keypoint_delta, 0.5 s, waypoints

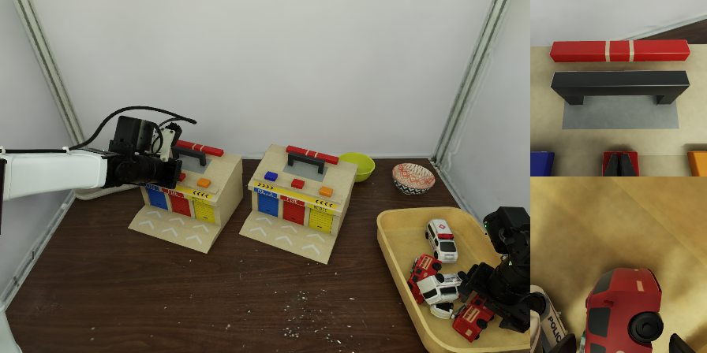R 434 625 361, 8 99 14, 70 4 -71, 65. L -216 516 661, 29 62 73, 93 1 -37, 0. Camera 669, 0 63 78, 100 0 0

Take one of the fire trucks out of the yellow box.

R502516505505501506510499498 L499514497499505497499505497
